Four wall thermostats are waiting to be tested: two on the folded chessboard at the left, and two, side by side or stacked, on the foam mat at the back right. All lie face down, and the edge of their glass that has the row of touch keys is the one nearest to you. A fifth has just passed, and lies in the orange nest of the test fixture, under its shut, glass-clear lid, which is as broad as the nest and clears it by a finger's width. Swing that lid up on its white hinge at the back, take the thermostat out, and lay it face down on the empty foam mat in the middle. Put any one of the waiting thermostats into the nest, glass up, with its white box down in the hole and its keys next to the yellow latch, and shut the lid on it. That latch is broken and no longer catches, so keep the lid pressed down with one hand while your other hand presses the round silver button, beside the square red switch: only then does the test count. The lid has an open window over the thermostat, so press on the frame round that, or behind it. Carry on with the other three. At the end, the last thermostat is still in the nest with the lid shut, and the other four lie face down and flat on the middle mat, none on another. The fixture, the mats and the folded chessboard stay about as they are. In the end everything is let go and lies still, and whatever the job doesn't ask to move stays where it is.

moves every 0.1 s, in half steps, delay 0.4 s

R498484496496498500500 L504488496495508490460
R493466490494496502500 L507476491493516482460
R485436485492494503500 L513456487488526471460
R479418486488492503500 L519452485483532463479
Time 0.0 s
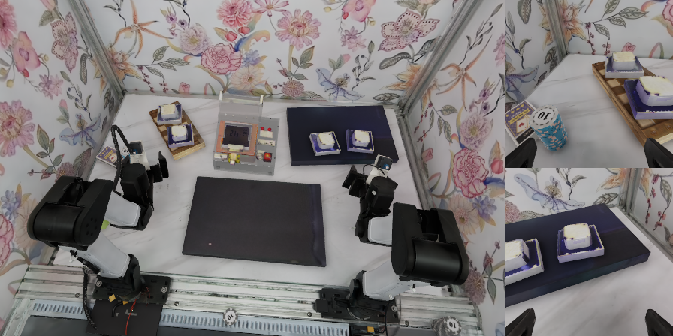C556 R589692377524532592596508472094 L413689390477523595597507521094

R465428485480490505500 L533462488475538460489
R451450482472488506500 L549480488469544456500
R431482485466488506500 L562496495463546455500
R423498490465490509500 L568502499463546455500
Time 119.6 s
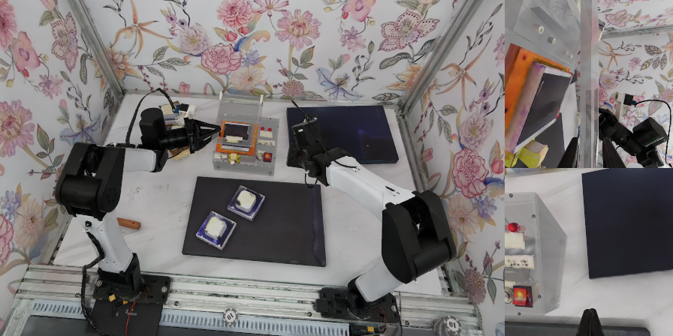C556 R535681387496572569599512493000 L473674399594509533513401490022

R434502505492502501500 L492522525533500508500
R424500508492504499500 L494510527531500506500
R448496508494508496500 L494498525522498504500
R452502506494510496500 L494508527514496503500
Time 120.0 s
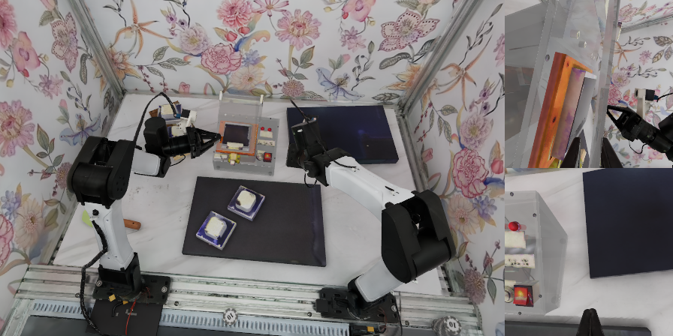C556 R532682386495573568599512495000 L473683401594509533517404477016

R456504505492512495500 L494516527508494501500
R460504507494510494500 L492518529506494502500
R462508507494510494500 L492518527500492502500
R474510506494510494500 L492520525496490504500
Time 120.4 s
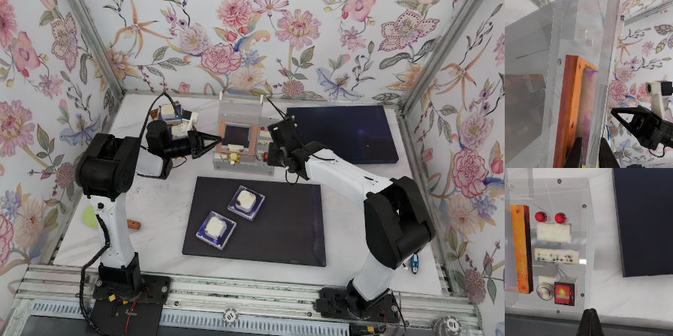C556 R519683388493576565599512497000 L473685402595507531517407466016

R477508508494510494500 L490520525494488504500
R480508505496508494500 L490520525494488504500
R486506505498508494500 L490520525494488504500
R498502504498508494500 L490520525494488504500
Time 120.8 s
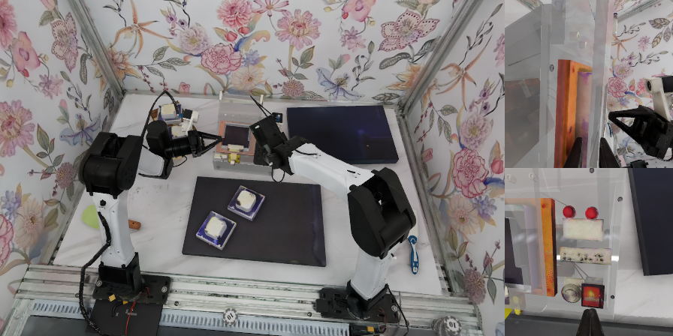C556 R510684389494578562599512495000 L473684402596504528515409461016

R504504506500508494500 L490520525492488503500
R507506508500508494500 L490520523492486503500
R505508510500506494500 L490520525492486503500
R501510512500506494500 L490520523492486503500
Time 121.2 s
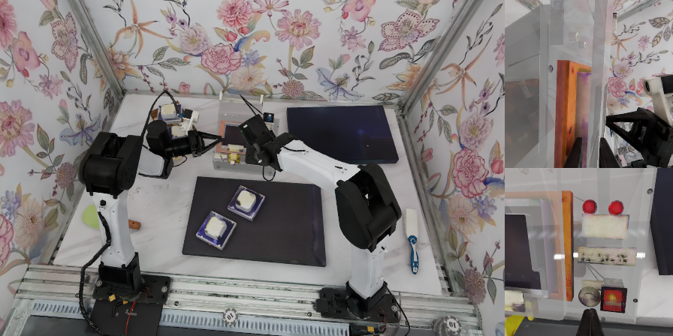C556 R505686389494580560599511494000 L473684402596504528515409460016

R501510510500506494500 L490520523492486503500
R503506508500506496500 L490520523492486503500
R506500506500504496500 L490520523492486503500
R508496505502504496500 L490520523492486503500
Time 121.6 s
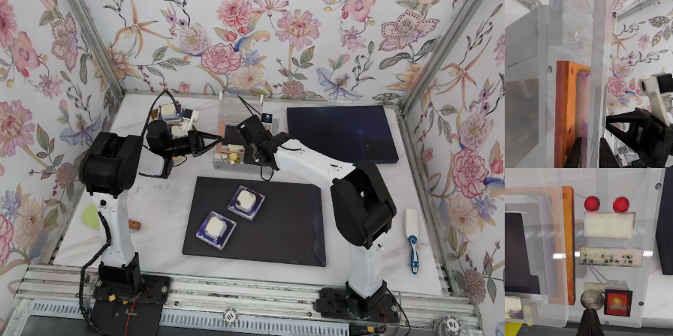C556 R504688390495580559599511493000 L473684402596504528515410460016

R508494505502504496500 L490520525492486503500
R508494505502504496500 L490520523492486503500
R508494505502504496500 L490520523492486503500
R508496503502504496500 L490520523490486503500
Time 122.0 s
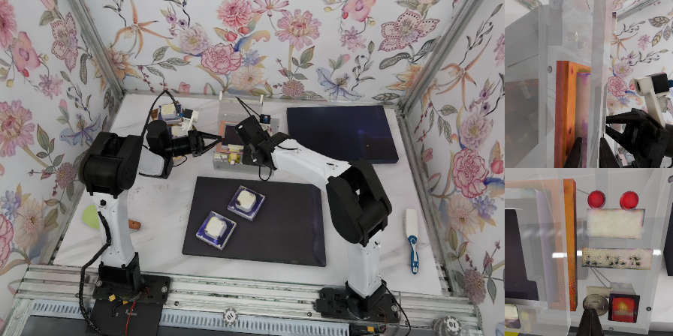C556 R503689391496581559599510493000 L473684402596504528515410460016

R508500501 L490520523492486503500
R506502502 L490520525492486503500
R504502500 L490520523492486503500
L490520523490486503500
L490520523490486503500
L490520523490486503500
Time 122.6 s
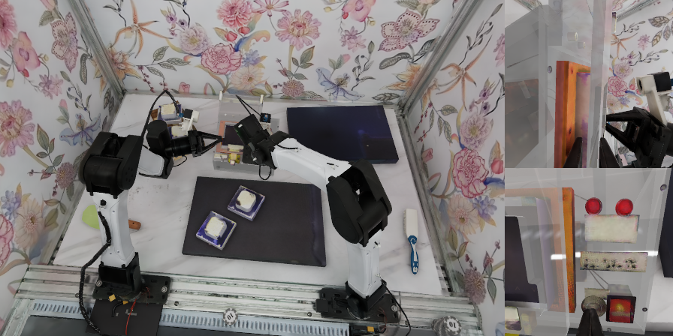C556 R504689391498580560599509492000 L473684402596504528515410460016

L490520523490486503500
R500506500498500500500 L490520523490486503500
R500512502 L490520523490486503500
R500516502496500498500 L490520523490486503500
R500518502 L490520523490486503500
R500518504496500498500 L490520523490486503500
R500514504 L490520523490486503500
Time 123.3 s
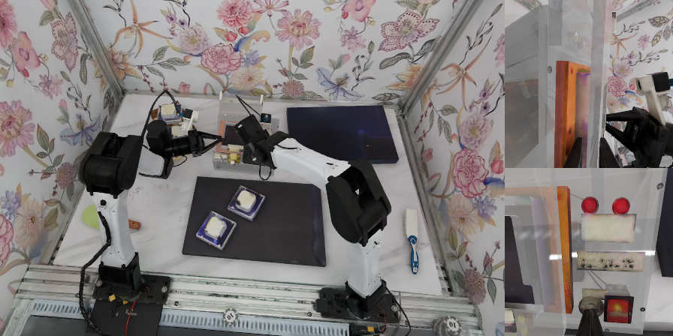C556 R505690391499581559599508491000 L473684402596504528515410460016

R500512506 L490520525490486503500
R500510506 L490520523490486503500
R498510504 L490520523490486503500
R498510502 L490520525490486503500
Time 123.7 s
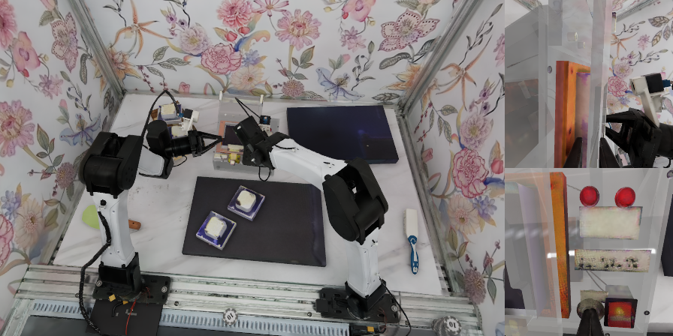C556 R504692391500582558599507491000 L473684402596504528515410460016

R498508502 L490520523490486503500
R498508504 L490520523490486503500
R498508502 L490520523490486503500
R496508502 L490520523490486503500
R496508502 L490520523490486503500
R496508502 L490520523490486503500
R496482498502500504500 L490520523490486503500
R496458494506498506500 L490520523490486503500
R496438496511498509500 L489508519490486503500
R500416496515500513500 L489496513490486503500
R500406498517500515500 L488480505488486501510
R500402498517500515500 L490464497484486501510
R531430490517500511500 L493440488480488497514
R559456484514500505500 L499422482475492492509
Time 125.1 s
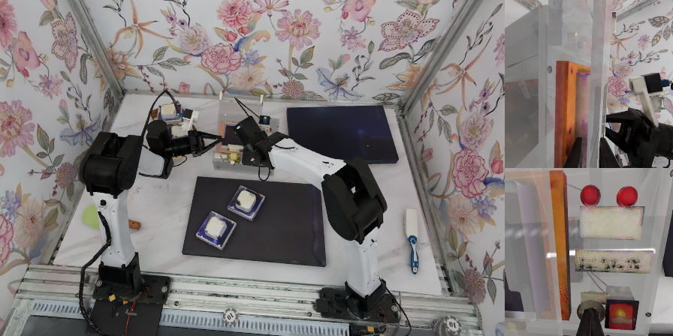C556 R504690392499581559599507491000 L473684402596504528515410460016

R563470479512498503500 L503424484479494491505
R571474487514498501500 L505416484475496488500
R574474491518496501500 L507402485473498486500
R561476489516494501500 L509400485479498487500
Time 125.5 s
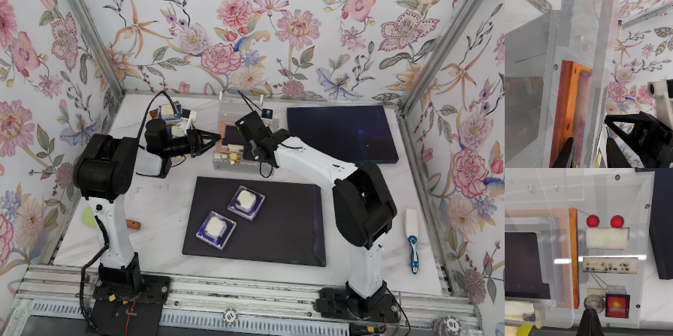C556 R507684390496578563599512492000 L472681402594508533518406472034

R536468497514494503540 L512384493481500485506
R506462506515492507540 L512370501479500484506
R496466502511492507540 L512378505483502485500
R500468496509494509540 L511370511483500485500
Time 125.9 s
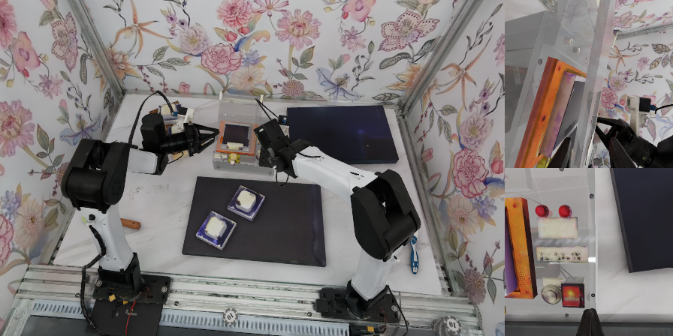C556 R520686387500577564599509490000 L471674400593510535515402490034

R506464496507494516540 L511368515479500484500
R508464495507496516528 L509382513483500485500
R510460495508496522512 L507378520483500483500
R508458493508496525505 L508376527481498483500
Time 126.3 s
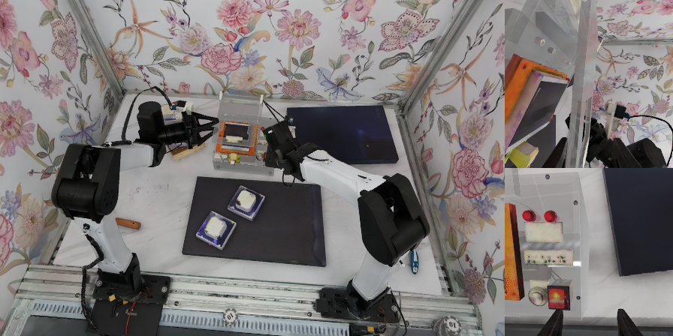C556 R521685388498575567599510492065 L473664402593510535509401504040

R505460492506494526500 L508380527487498485500
R506456494506496530500 L509384539485498485500
R504454494506494532500 L509404547477498484500
R502460494506496528500 L509426539479500487500
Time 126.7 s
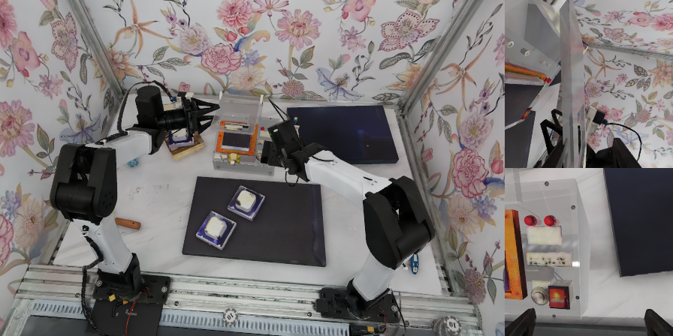C556 R522683387493574567598516492093 L474654407593511534503402522040

R501456492508496531500 L507438538479500487500
R499454492509494535500 L505446538477498490500
R501450492507494538500 L490452531494500494500
R500442494509494539500 L473462518508500499500
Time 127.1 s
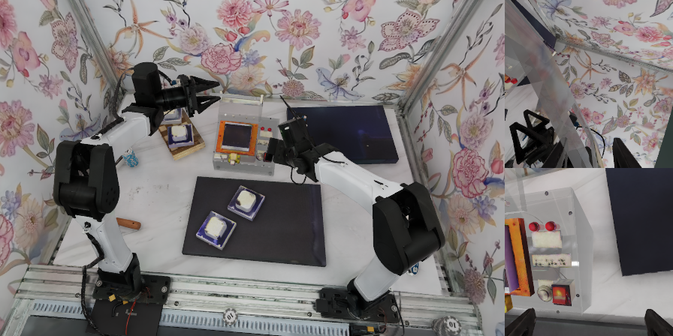C556 R524680387485573567596526492093 L475641415593508535497405531040

R492440495509494541500 L444470506529502506510
R489442491507494542500 L416472508545502513510
R487442493507494542500 L425488487546502527540
R485444493507494542500 L451504463543502537540
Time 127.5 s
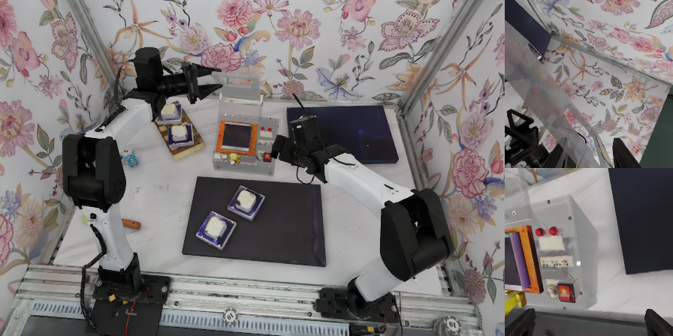C556 R526677387476570567592539492093 L476638420594509534494408539040

R483444491509494541500 L477518437535504546528
R481442491509492541500 L486512423536502552508
R479440493509492541500 L484512419536500554500
R478438496511494543500 L482522421536498556500
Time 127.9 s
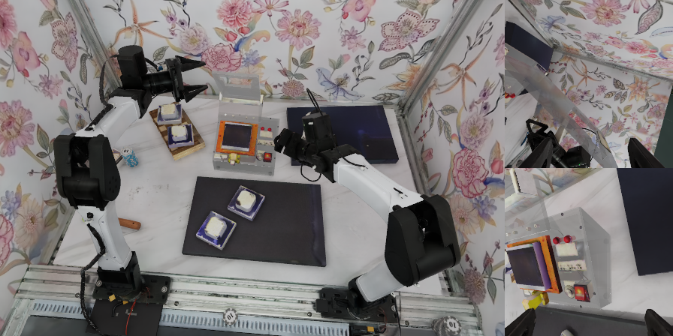C556 R526673388465565567584554492093 L463641422591513539503403525086

R475438494511494541500 L485536427532498556500
R475440492511494541500 L489542433530496556500
R475436494511494541500 L497540438532496556500
R477436494511494543500 L506536443534494556500
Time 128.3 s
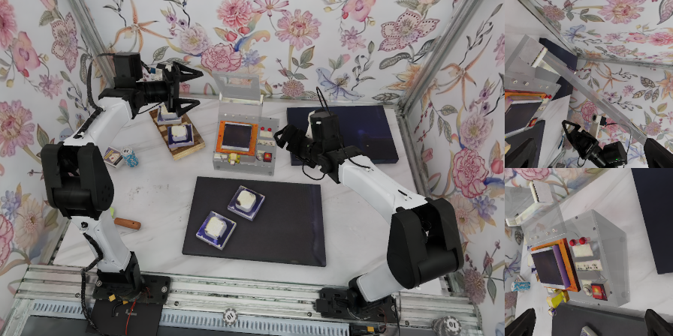C556 R524670388454558567574567492093 L461645412586529541526404512093

R477436494511494543500 L517530455534494556500
R475436494511494541500 L526524468536492556500
R476436496513494541500 L533518484536490556500
R474438496513494541500 L536516493538488555500
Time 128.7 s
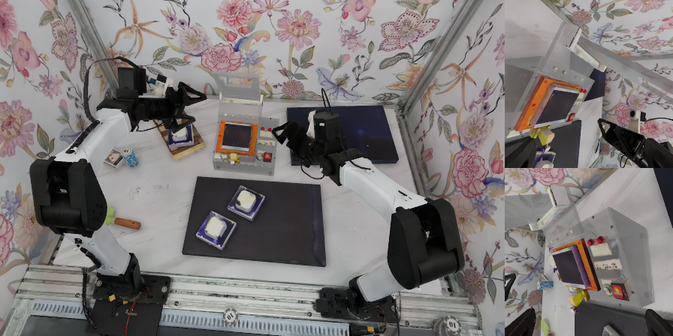C556 R520667389445550567561579492093 L461655402576547545551414503093

R473444494511494541500 L536508505540488553500
R473446494511492541500 L535502511540486551500
R472450496511492539500 L534500522540486551500
R472454496509492539500 L532508528538484551500
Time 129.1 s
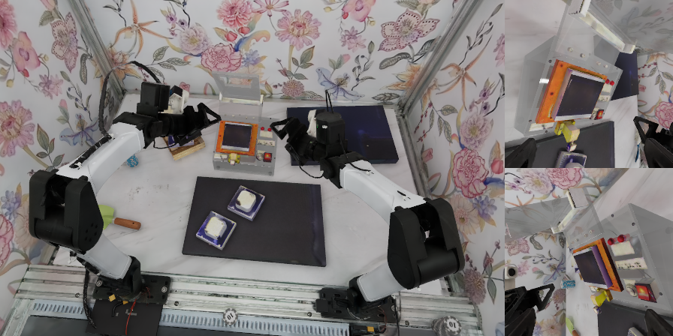C556 R517662389436537567545589493093 L471665395559562551575434493093

R471456494509492539500 L529518540536484552500
R475456492509492537500 L523510546536484548500
R479458489510492529500 L513488545535486534500
R477458488510492525500 L506476548532488528500
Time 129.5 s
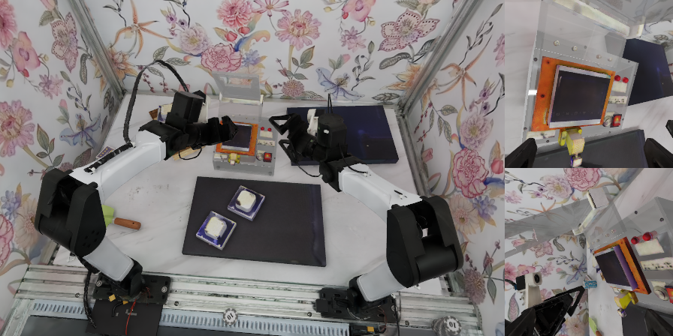C556 R515659391432526568530595494093 L480670394544567560588454486093

R477460486510492523500 L502472548530488524500
R479466486510492521500 L503474546528490522500
R483474485507492518500 L505478538523492518500
R485476485507492516500 L506478530521494514500
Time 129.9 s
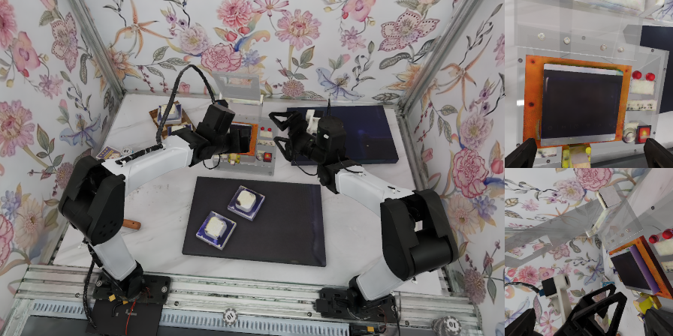C556 R513656392429516569517598494093 L485678397527569567596477485093

R485476483509492513500 L504472530519496511500
R485476481509492511500 L502470530519496511500
R485478481509492511500 L504472530519496509500
R485478483507492512500 L506474528519496509500
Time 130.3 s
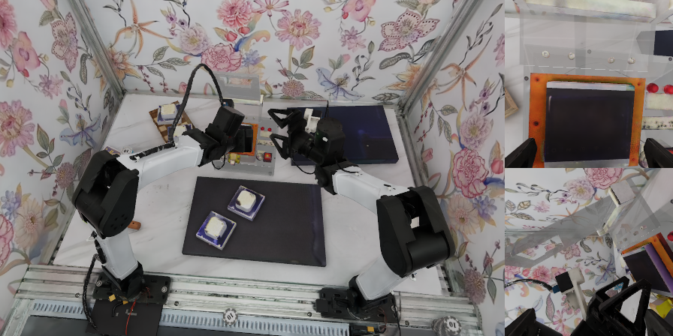C556 R511654393428510569509599495093 L485680402517567572599489487093

R487482483507494508500 L506472522515496507500
R489484483506494506500 L503468518512498503500
R491484483506494504500 L503462516512498499500
R493486482508494503500 L503466512512498497500
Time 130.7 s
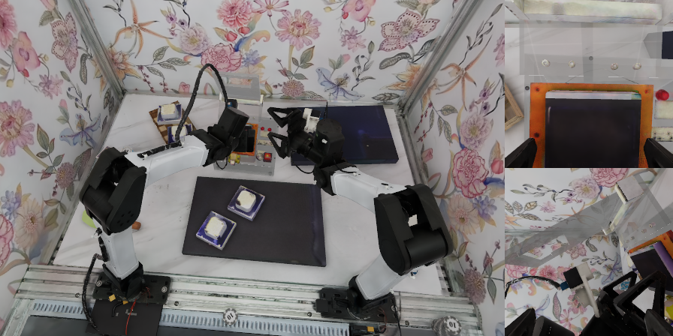C556 R510653393427506568504600496093 L485682404512565575599496487093

R495486484506494504500 L503466512510498497500
R495486484506494502500 L503466512510498497500
R495484488506496502500 L503470510508498497500
R497486490506498502500 L502476506506498498500
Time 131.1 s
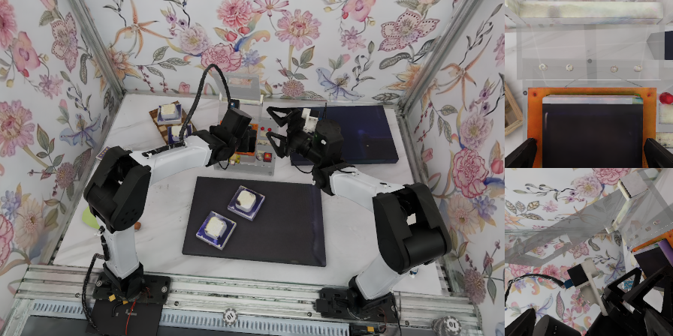C556 R509653392427505568502600496093 L485682405510564576599499487093

R499488492 L500486502
R502488496 L500492500
R502488498 L500492498
R502492500 L502492498
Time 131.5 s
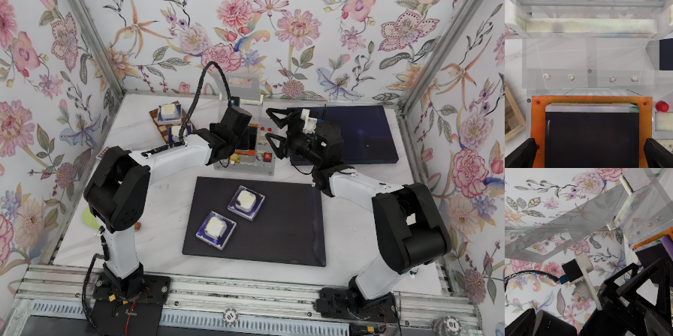C556 R509653391425503566502600497093 L486679407510561578599499488093

L502494498
L500494500
L500494500
L498494500
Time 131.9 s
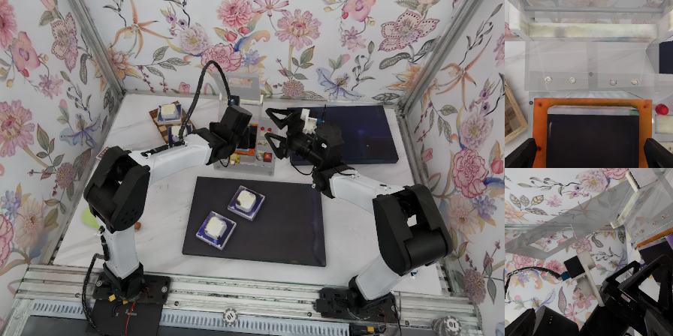C556 R509651390425502566501600499093 L486679407510561578599499489093

L500494500
L500494500
L500494500
L500496500
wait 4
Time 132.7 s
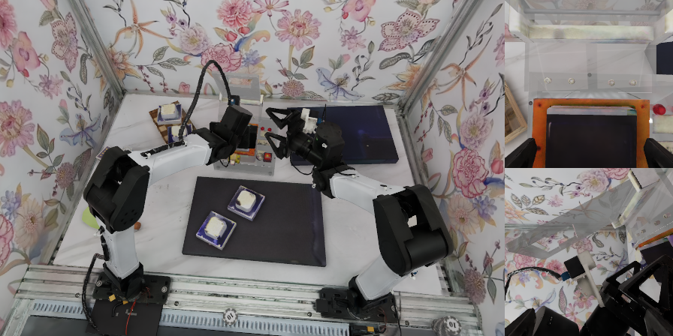C556 R509651390425501566501600499093 L486678407510561579599498488093

L500510500
L500518500498500502500
L500520500
L500526500496500502500
L498532498494500504500
L498534498494500504500
L500536498494500504500
L500536498494500504500
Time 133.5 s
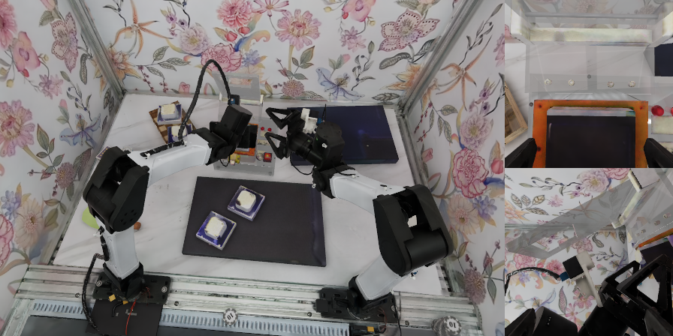C556 R509651390425501566501600499093 L486677407510560579599498488093

L498536498494500504500
L498536498494500504500
L498536498494500504500
L498540498492500507500
L498542496492500507500
L498536496492500507500
L496526496494500504500
L496520496
L496518496
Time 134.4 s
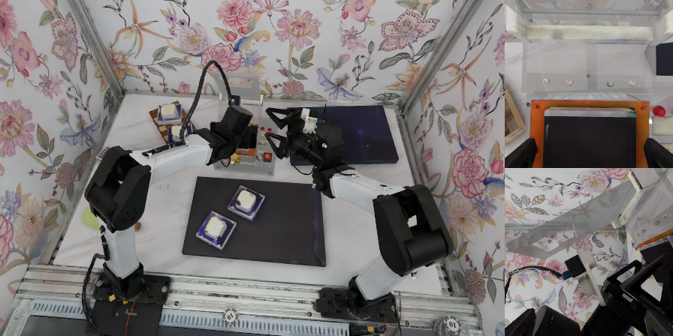C556 R509651390425501566501600499093 L486681407510562578599499488093

L498518496
L498518496
L498518496
L498516496
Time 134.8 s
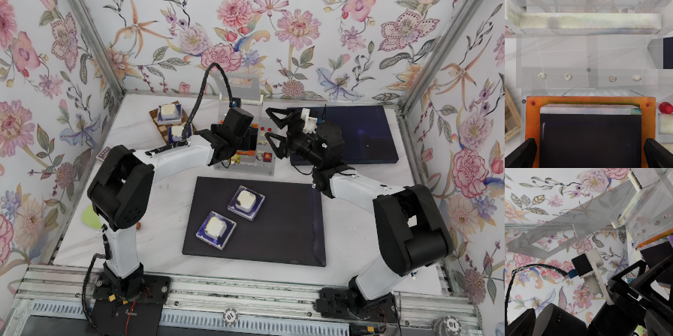C556 R509651390425502566501600499093 L486681407509562578599500488093

L498510496
L498504498
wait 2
L500500498500500500476
L500500498500500500476
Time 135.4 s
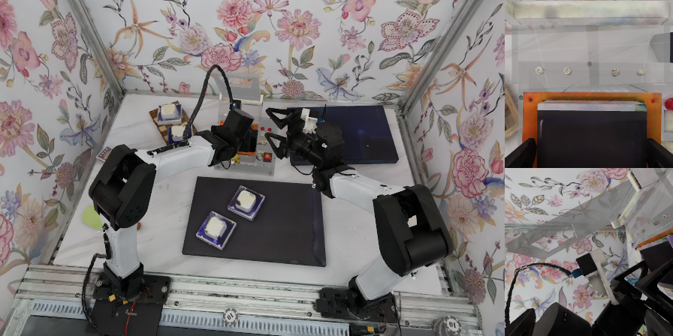C556 R509651390425502566501600499093 L486683407509563577599500488093

L500500498500500500484
L498502498498500500484
L500502498498500500484
L500486498502500498490
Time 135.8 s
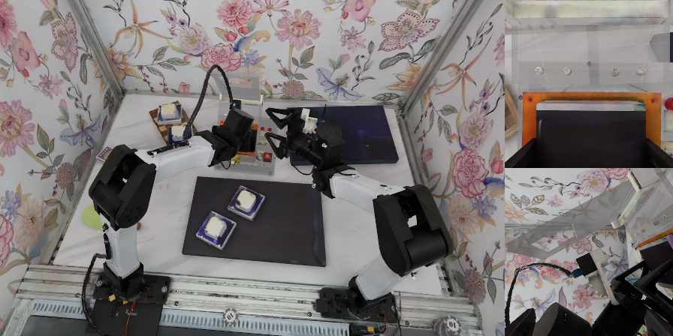C556 R509651390425502566501600499093 L486683407509563577599500488087

L500470496504502496490
L498454494508502493490
L497438490509502491490
L499430484511502491490
L497422482511502491490
L498418476513504489490
L498414472515504489490
L500416476508506473490
L505416486503508458490
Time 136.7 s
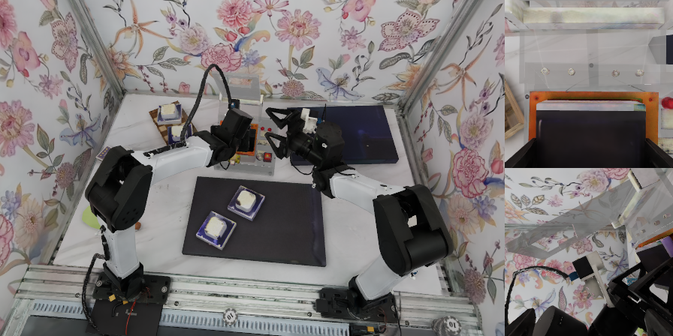C556 R509651390425502566501600499093 L485680405510562578599499488087

L507418491498510444490
L504422494493510438490
L502422494491512434490
L507420491491514432490
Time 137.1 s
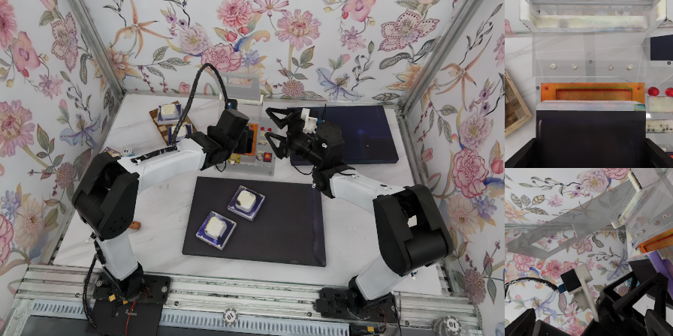C556 R509651390425502566501600499093 L485675400516562577599494485087

L509420487493514430490
L511416489495516430490
L511412491497516430490
L512404495499516428490
